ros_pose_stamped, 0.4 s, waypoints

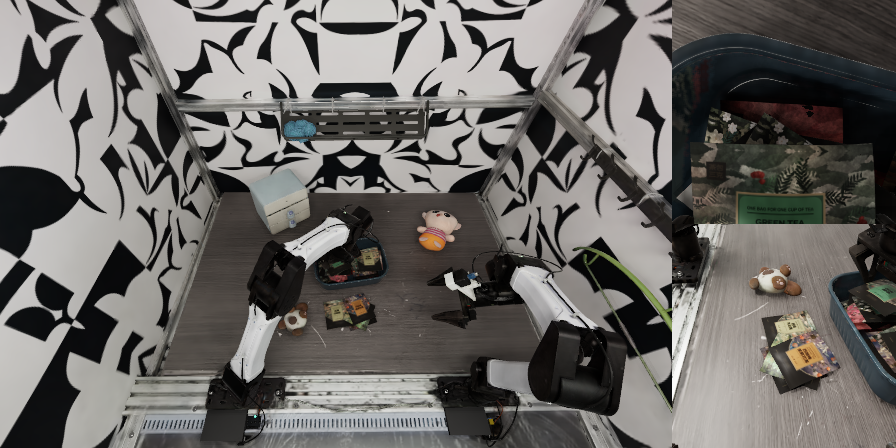R 183 -189 185, 7 91 -40, 100 -8 0, 86. L 375 67 75, 20 16 -97, 41 -91 -7, 76. Camera -124 71 883, 63 -1 -78, -1 -100 0
right_pose: {position: {x: 0.1835, y: -0.1885, z: 0.1846}, orientation: {x: -0.616, y: -0.567, z: -0.402, w: 0.372}}
right_gripper: {position: 0.0864}
left_pose: {position: {x: 0.3746, y: 0.0666, z: 0.0754}, orientation: {x: -0.970, y: -0.206, z: -0.116, w: 0.059}}
left_gripper: {position: 0.0763}

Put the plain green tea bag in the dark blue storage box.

right_pose: {position: {x: 0.1833, y: -0.1885, z: 0.1847}, orientation: {x: -0.616, y: -0.566, z: -0.401, w: 0.372}}
right_gripper: {position: 0.0878}
left_pose: {position: {x: 0.3782, y: 0.0564, z: 0.0863}, orientation: {x: -0.972, y: -0.196, z: -0.123, w: 0.032}}
left_gripper: {position: 0.0756}
